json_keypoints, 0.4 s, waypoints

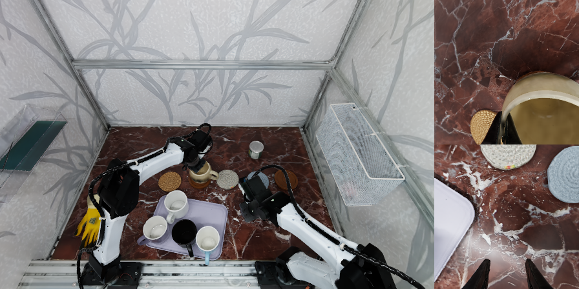R 206 -188 94, 37 15 -92, 37 -93 0, 40. L 420 42 97, 43 4 -90, -56 -77 -30, 6. Camera -124 -62 877, 64 0 -77, 0 -100 0
{"right": {"points": [162.3, -205.8, 204.5, 194.9, -159.9, 94.3, 217.4, -215.9, 94.2]}, "left": {"points": [367.9, 37.2, 204.8, 412.6, 31.9, 92.9, 427.0, 51.6, 100.6]}}

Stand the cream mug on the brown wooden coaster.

{"right": {"points": [162.4, -206.0, 204.5, 195.0, -160.2, 94.3, 217.3, -215.6, 94.1]}, "left": {"points": [366.2, 38.5, 202.0, 410.6, 37.0, 90.1, 422.0, 52.2, 96.2]}}
